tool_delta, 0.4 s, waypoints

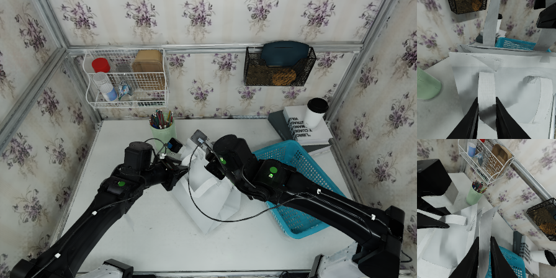R 10 557 445, -38 43 82, 65 -51 57, 15. L -82 653 443, 68 49 55, 64 -4 -76, 21. Camera 886, 0 76 65, 100 0 0

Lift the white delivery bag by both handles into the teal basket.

R573537464497506499493 L577495455502507502493
